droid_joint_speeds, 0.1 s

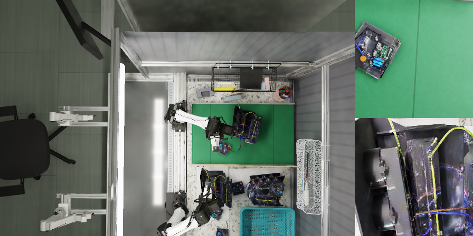R joints 31 66 75 -79 -6 -55, 181 -165 243, 21 29 -93, 98 -4 21, 41. L joints -17 77 84 -87 25 68, 205 170 255, 3 -45 -89, -100 -4 -2, 24. Camera 19 247 1993, -2 3 -100, 100 0 -2

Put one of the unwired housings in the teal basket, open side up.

[-0.38, -0.33, -0.05, -0.27, -0.06, -0.48, 0.54, -0.21, -0.09, 0.01, -0.09, -0.02, -0.27, 0.74]
